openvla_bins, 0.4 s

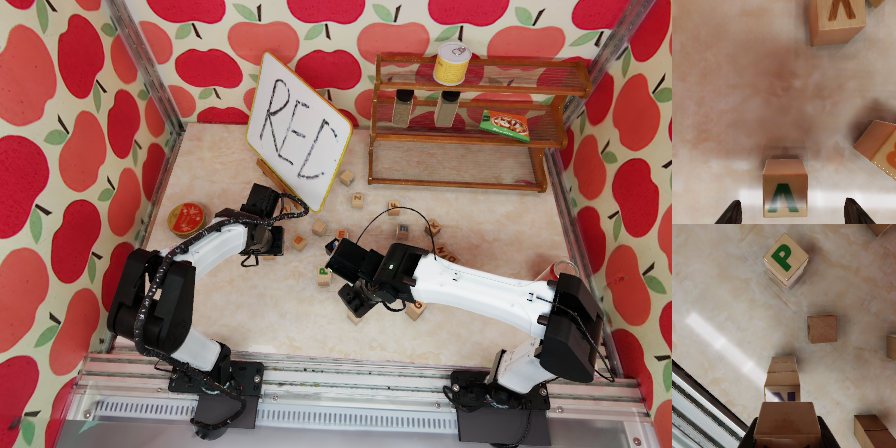R 45 147 858, -19 28 94, 76 -56 32, 30. L -171 53 1012, 2 19 98, 100 0 -2, 55. Camera 955, -1 -51 -86

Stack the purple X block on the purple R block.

128 136 136 128 126 123 44 128 128 128 128 128 128 148
